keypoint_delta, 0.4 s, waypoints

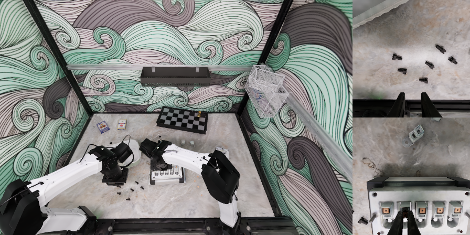R -68 763 383, -4 96 28, 100 2 6, 7. L -261 757 292, -1 100 -1, 100 1 0, 22. Camera 854, 1 72 69, 100 -1 0

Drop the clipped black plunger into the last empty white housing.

R499500501507500500493500499 L500500500504500500495500500
